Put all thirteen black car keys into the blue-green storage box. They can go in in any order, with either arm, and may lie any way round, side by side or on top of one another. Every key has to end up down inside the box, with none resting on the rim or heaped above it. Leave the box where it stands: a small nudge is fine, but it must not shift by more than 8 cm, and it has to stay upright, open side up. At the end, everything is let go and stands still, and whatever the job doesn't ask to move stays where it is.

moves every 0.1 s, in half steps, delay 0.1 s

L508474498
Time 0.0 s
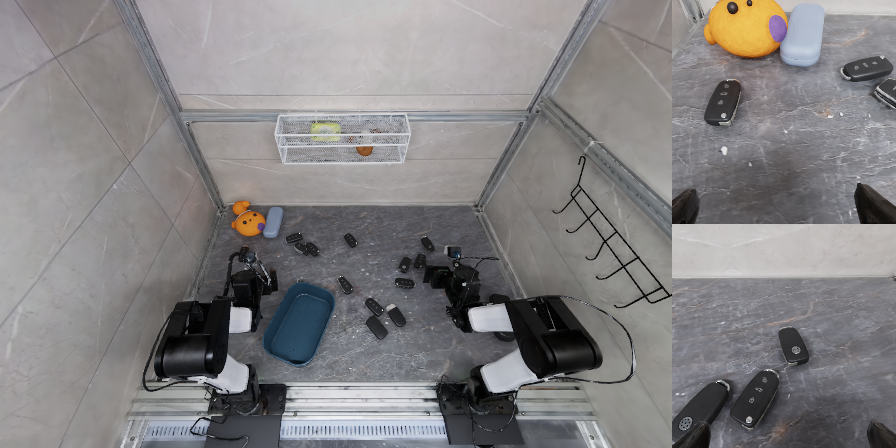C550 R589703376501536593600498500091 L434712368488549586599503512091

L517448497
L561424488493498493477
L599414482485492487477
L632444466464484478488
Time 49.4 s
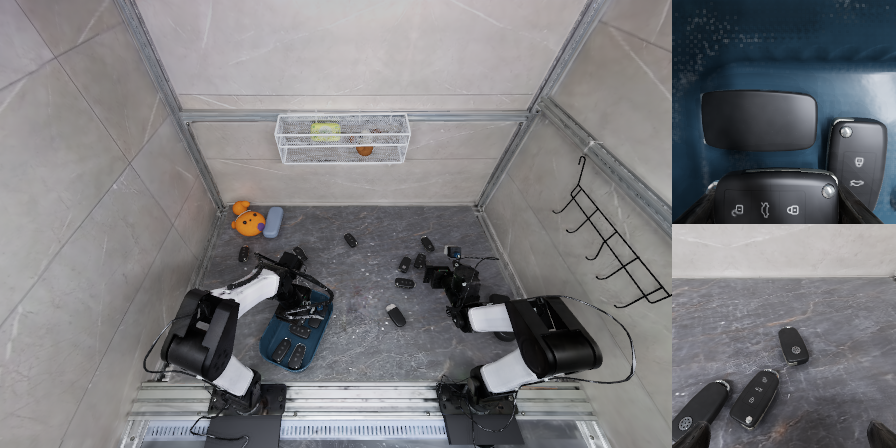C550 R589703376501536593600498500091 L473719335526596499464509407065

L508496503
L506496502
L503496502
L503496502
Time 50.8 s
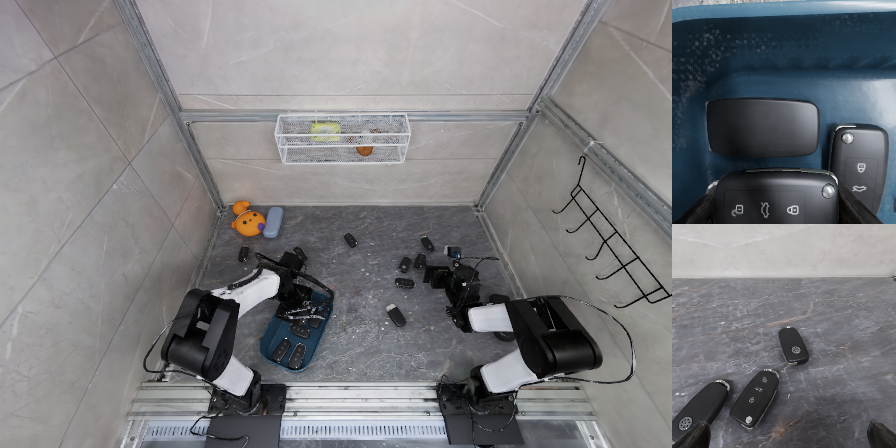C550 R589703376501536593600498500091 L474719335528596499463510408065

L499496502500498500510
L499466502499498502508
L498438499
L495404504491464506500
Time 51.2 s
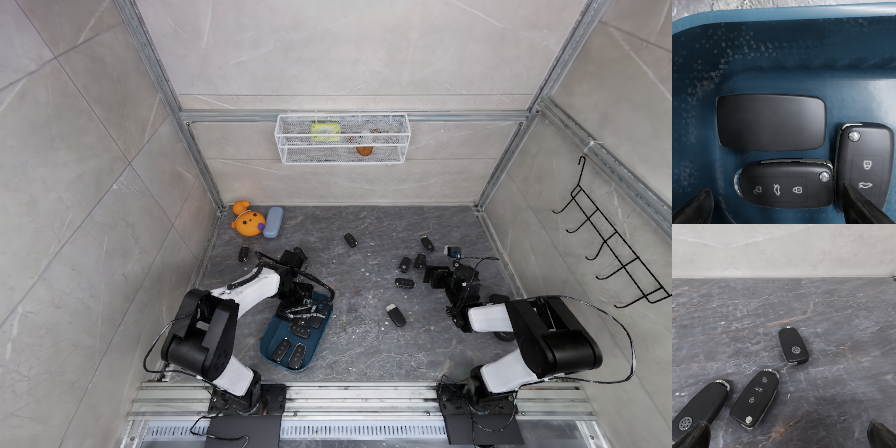C550 R589703376501536593600498500091 L475715338529596501463512408074

L491388503482432512500
R502500530491498499500 L479422524473400518494
R505500561483498496500 L467464545468382522494
R507502601448490491477 L457504560467366524500
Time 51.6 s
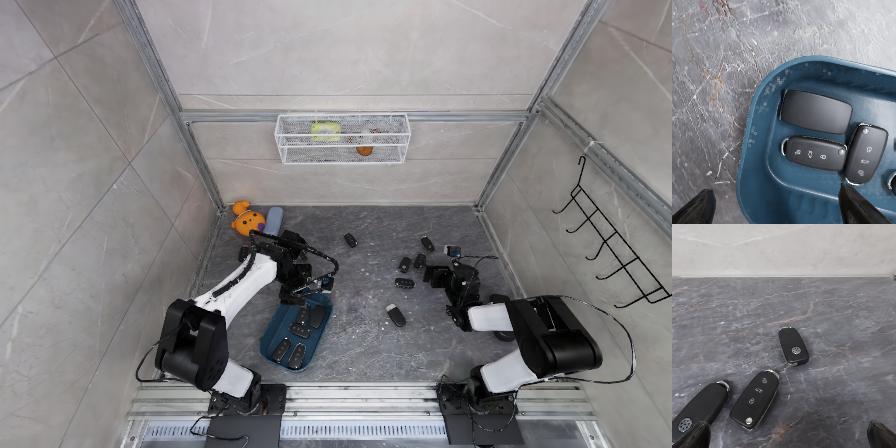C550 R589701380501537593600497500091 L477697345526596508498509400069

R509518615411484486477 L456522569469360525500
R509548605379474486488 L454518575477354523500
R506594574355466486500 L454510582487350520500
R505652539348464489500 L454508582493348517500
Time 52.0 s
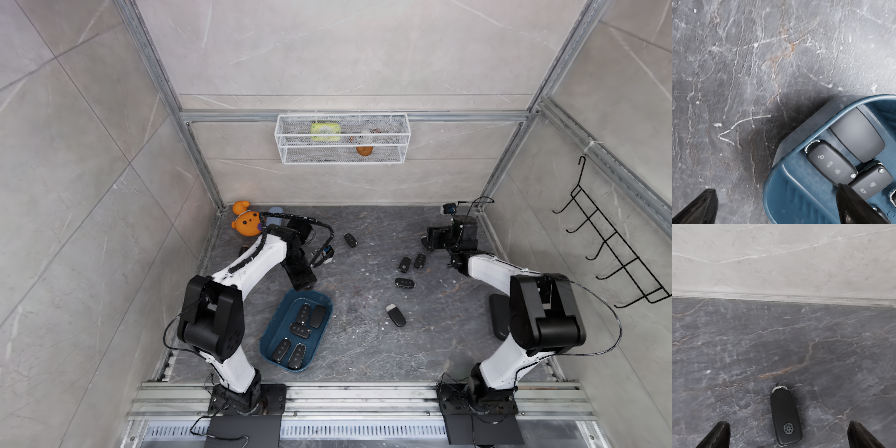C550 R590692407499559581599492507069 L475699358513599509559499419069

R505670525351464491500 L454510582499348516500
R505660496382472496500 L453516584503348514500
R501646462413478500500 L452520586507348514500
R499608430437486501500 L449532591512348511500
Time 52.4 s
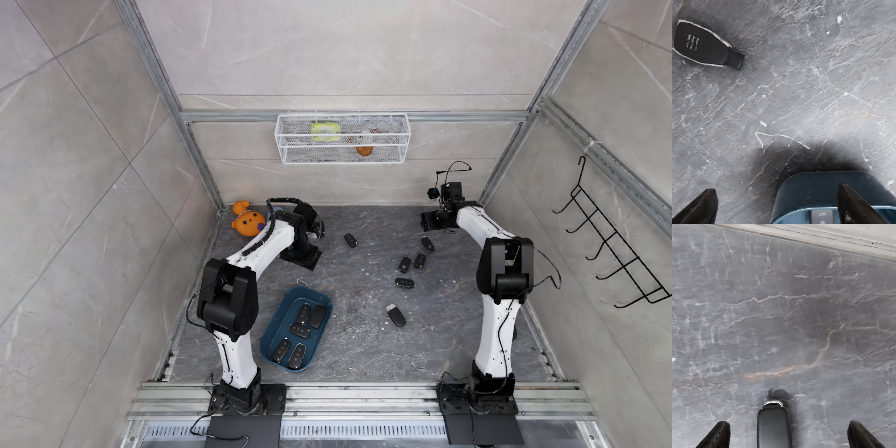C550 R591712421495589545598494521069 L474699372502599514597502476069

R495560429460492502500 L447542592518348510500
R495518461479494503500 L445566596522352507500
R496508478489496502500 L445586603527356506500
R498506482491496503500 L450600589523396508500
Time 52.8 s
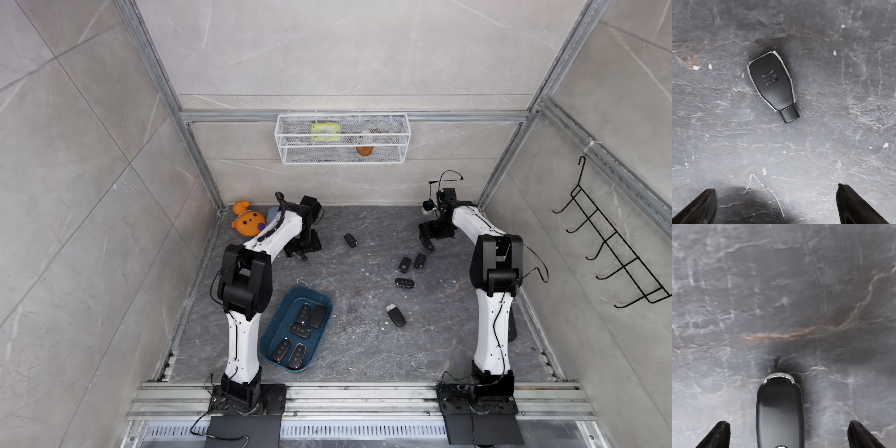C550 R591719414495595532597497524069 L471708388490598518590502543069

R497506486492498504500 L455606571518434510500
R498506489493498503500 L461586546512464511500
R500504493 L470566533510480509500
R501504496 L474540521508486510500
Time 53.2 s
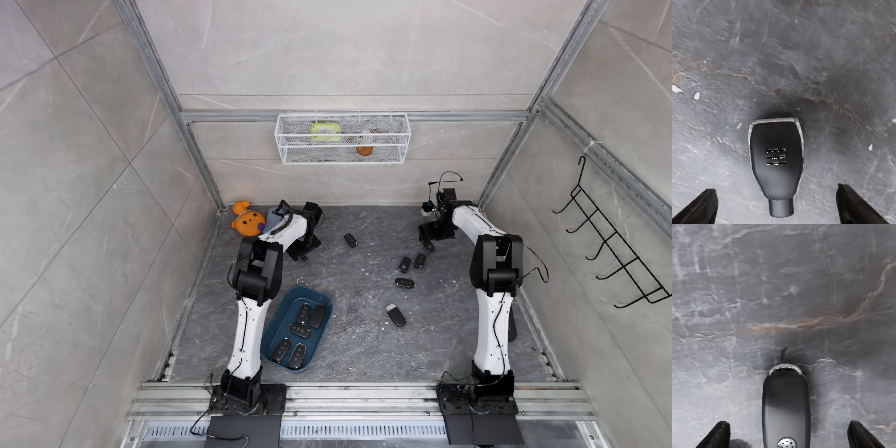C550 R591719412493595529597499526069 L469722396485597519577499564069

R502506497 L473526511505490511500
R503504499 L472522503501492513500
R500504500 L471524497498494513500
R500504500 L469524496498494513500
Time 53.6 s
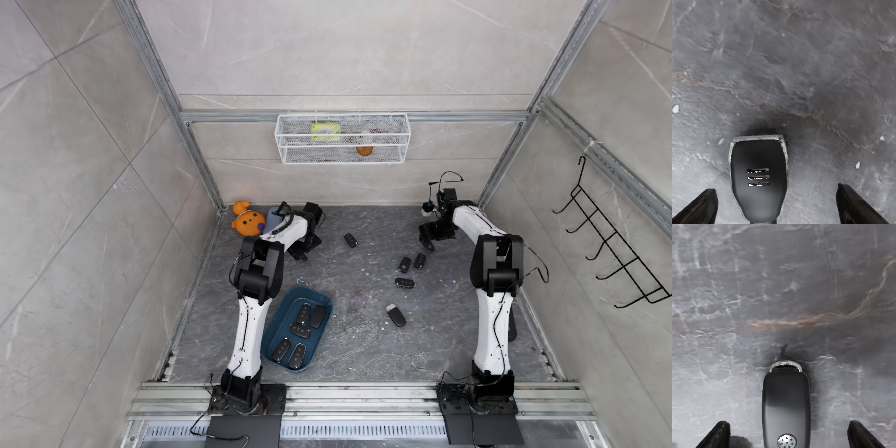C550 R591719412493596529597499526069 L469722398486596522576496565069

L470524494498494513500
L473522494497494512500
L480516494497496508500
L489506498
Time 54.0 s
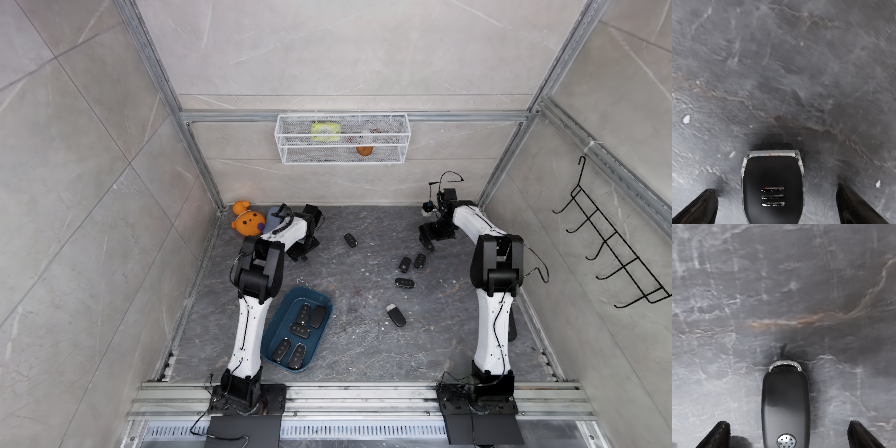C550 R591719412493596528597499526069 L466726398480596521574500567069

L497500498
hold
hold
hold
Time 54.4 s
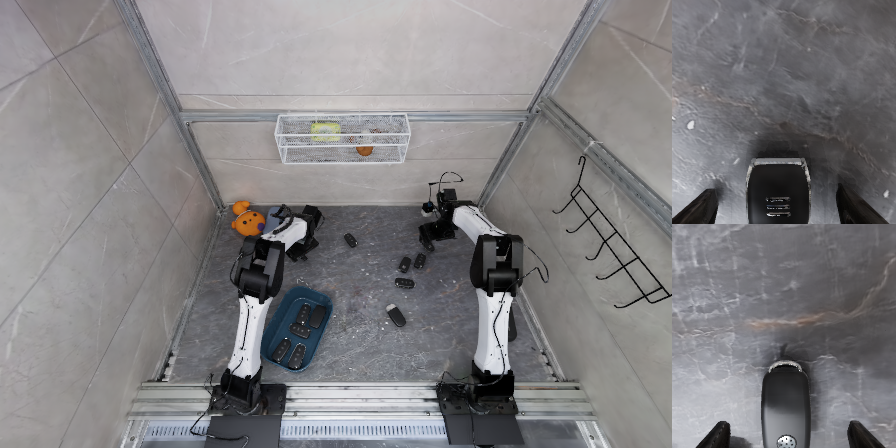C550 R591719412493596528597500526069 L466725398480595522574501567069

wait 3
R499518497 L499504497498500499460
R500536493500496500500 L499506497498500499460
R499546487 L499504494497500501462
R500544486 L499504494497500501481
